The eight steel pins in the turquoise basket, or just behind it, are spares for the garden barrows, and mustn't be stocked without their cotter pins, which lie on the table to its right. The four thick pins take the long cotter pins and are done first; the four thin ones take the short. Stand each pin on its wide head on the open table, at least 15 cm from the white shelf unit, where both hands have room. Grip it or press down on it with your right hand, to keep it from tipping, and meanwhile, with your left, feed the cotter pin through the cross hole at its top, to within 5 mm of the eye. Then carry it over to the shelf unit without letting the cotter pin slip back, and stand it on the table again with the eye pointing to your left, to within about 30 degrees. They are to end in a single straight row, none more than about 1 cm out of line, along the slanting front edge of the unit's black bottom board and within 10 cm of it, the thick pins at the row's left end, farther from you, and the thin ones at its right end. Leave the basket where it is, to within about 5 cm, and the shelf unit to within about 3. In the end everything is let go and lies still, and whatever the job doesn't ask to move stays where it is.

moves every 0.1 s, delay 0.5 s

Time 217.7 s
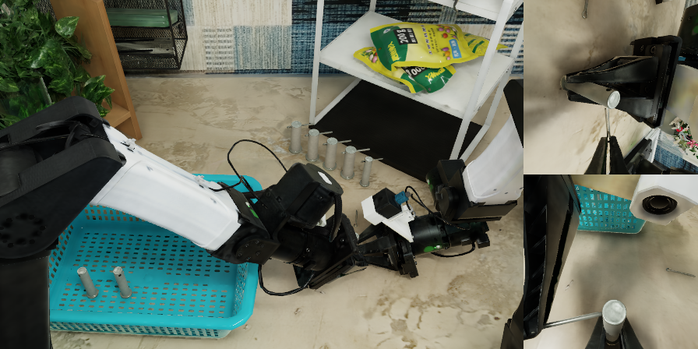C546 R532675375405530499498495600013 L536663363571567522567427508005

R501502498 L501498502
R501502498 L501498502
R501502499 L501498502
R501502498 L501498502
R501502498 L501498502
R501502498 L501498502
R501502498 L502497500500501499496
R501502498 L503496497
R501502498 L505496494
R501502498 L504496494500502499496
R501502498 L504496495
R501502498 L503497494
R501502498 L503498492
R501502498 L504498491500503499496
R501502498 L504498491500503499496
R501502498 L503499492
R501502498 L502498493
R501502498 L502498494
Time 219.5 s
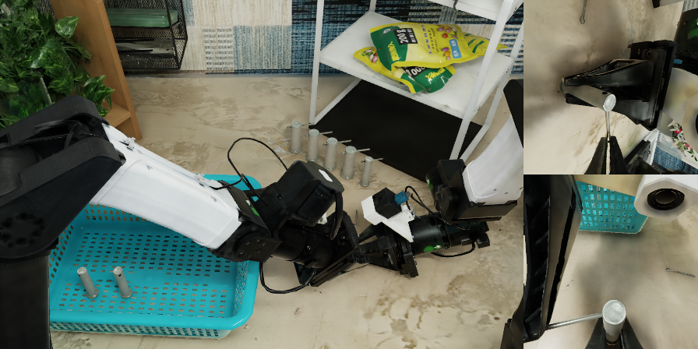C546 R532675375405530499498495600013 L536663364570567523567427508005

R501502498 L502498494
R501502498 L502499494
R501502498 L502499494
R501502498 L501499496
R501502499 L501499497
R501502499 L499501498
R501502499 L495508498498500503496
R501502499 L494512498497500504496
R501502499 L494512498497500504496
R501502499 L494512498497500504496
